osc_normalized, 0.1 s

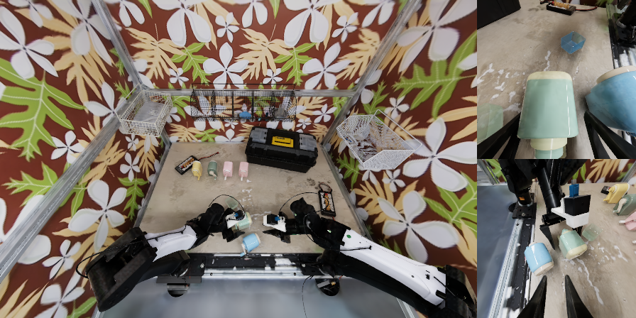R 118 -52 131, 8 81 -58, 100 -10 1, 26. L 162 57 42, 22 -76 -61, -96 -29 1, 85. Camera -44 63 795, 63 0 -78, 0 -100 0

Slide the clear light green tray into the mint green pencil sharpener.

[0.000, 0.000, 0.000, 0.000, 0.000, 0.000, 0.45, -0.002, 0.002, -0.003, 0.008, 0.001, 0.001, -0.80]
